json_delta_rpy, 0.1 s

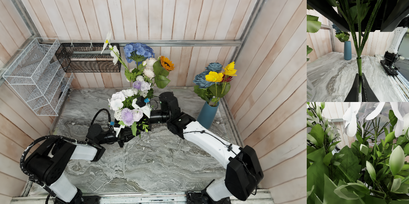R 274 43 314, 9 97 -21, 99 -11 -5, 54. L 265 20 206, 11 -99 7, -99 -10 7, 6. Camera -117 -42 901, 63 -2 -77, -3 -100 0

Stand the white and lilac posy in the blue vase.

{"right": {"position": {"x": 0.6, "y": -0.2, "z": -0.3}, "rotation": {"roll": -0.2, "pitch": -0.3, "yaw": -0.3}, "grip": 0.13}, "left": {"position": {"x": -0.3, "y": -0.1, "z": 0.1}, "grip": 0.00}}
